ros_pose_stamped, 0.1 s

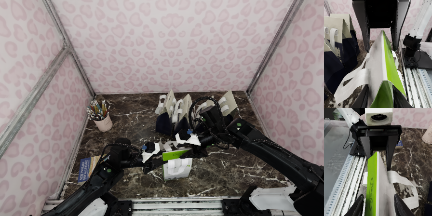R 167 -12 261, -14 80 -58, 99 16 -2, 42. L 158 55 224, 15 -97 -21, -99 -16 1, 36. Camera -115 56 879, 63 1 -77, -1 -100 -2
right_pose: {position: {x: 0.1668, y: -0.0122, z: 0.2609}, orientation: {x: -0.582, y: -0.673, z: -0.288, w: 0.353}}
right_gripper: {position: 0.0419}
left_pose: {position: {x: 0.1577, y: 0.0549, z: 0.2235}, orientation: {x: 0.594, y: -0.503, z: 0.476, w: 0.409}}
left_gripper: {position: 0.0355}

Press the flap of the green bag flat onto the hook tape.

right_pose: {position: {x: 0.1658, y: -0.0120, z: 0.2617}, orientation: {x: -0.580, y: -0.674, z: -0.301, w: 0.346}}
right_gripper: {position: 0.0417}
left_pose: {position: {x: 0.1578, y: 0.0551, z: 0.2235}, orientation: {x: 0.594, y: -0.503, z: 0.476, w: 0.409}}
left_gripper: {position: 0.0324}
